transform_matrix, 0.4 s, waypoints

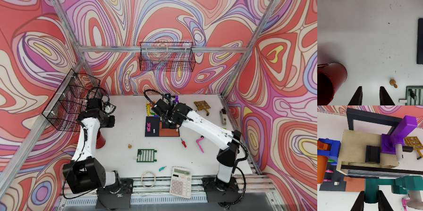R 332 -21 272, 70 -11 -70, 2 -98 17, 17. L 310 348 201, 41 -4 -91, 0 -100 5, 22. Camera -123 65 890, 64 -2 -77, -2 -100 1
right matrix: 0.710 0.022 0.704 0.332 0.138 -0.984 -0.109 -0.021 0.691 0.174 -0.702 0.272; gripper: 0.017
left matrix: 0.913 -0.002 0.408 0.310 0.017 -0.999 -0.044 0.348 0.408 0.048 -0.912 0.201; gripper: 0.022

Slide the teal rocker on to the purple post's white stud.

right matrix: 0.710 0.011 0.704 0.334 0.140 -0.982 -0.126 -0.024 0.690 0.188 -0.699 0.272; gripper: 0.000
left gripper: 0.023
